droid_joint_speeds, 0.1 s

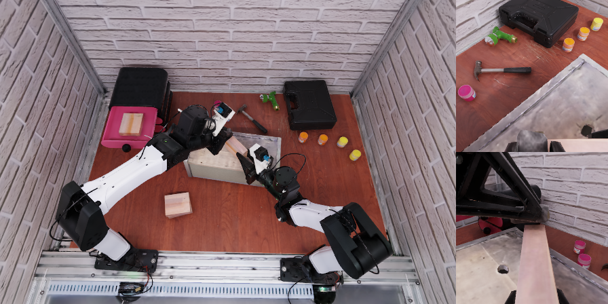R joints 32 85 23 61 -13 0, 327 -60 186, 71 70 -2, 70 -71 0, 21. L joints -37 92 76 -18 7 5, 373 -3 237, 58 -60 -55, -71 -70 0, 22. Camera -94 -28 961, 48 2 -88, 6 -100 1

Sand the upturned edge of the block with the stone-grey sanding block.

[0.00, 0.00, 0.00, 0.00, 0.00, 0.00, 0.94, -0.03, 0.00, -0.13, 0.08, -0.04, -0.02, 0.94]
